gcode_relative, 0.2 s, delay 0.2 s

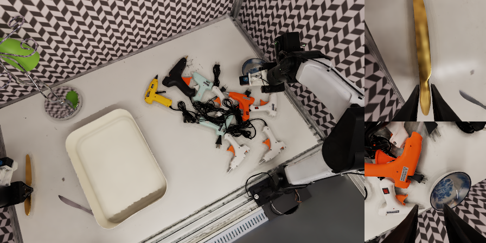R 345 -436 81, 27 -10 -96, 90 -33 29, 46. L 369 492 35, 10 -5 -99, -22 -98 3, 21. Camera 146 5 750, 28 -14 -95, -45 -90 0

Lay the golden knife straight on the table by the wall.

T1 G91 G1 X0.0 Y0.0 Z0.0 A0.0 B0.0 C0.0 S46.0
T2 G91 G1 X0.0 Y0.3 Z-0.5 A0.0 B0.1 C0.0 S0.0
